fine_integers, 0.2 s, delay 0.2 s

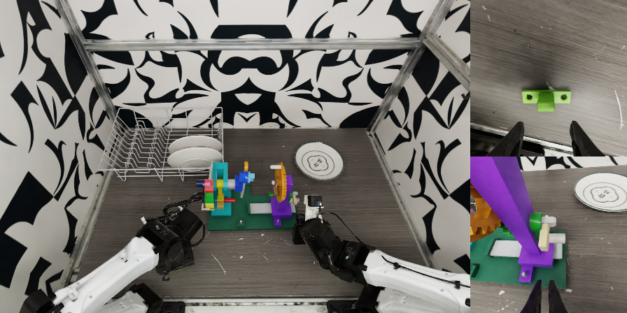R 249 -142 118, 84 14 -53, 10 -99 -11, 7. L 133 231 67, 13 3 -99, 30 -96 1, 46. Camera -125 73 887, 63 -2 -78, -1 -100 1
24900,-14248,11827,-26277,-511,-14390,656,13281,23062,6735,-30849,-4660,-2094,4633

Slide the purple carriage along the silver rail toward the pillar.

26658,-13400,9566,-24933,-955,-13932,0,13264,23069,6725,-30837,-4654,-2065,4708
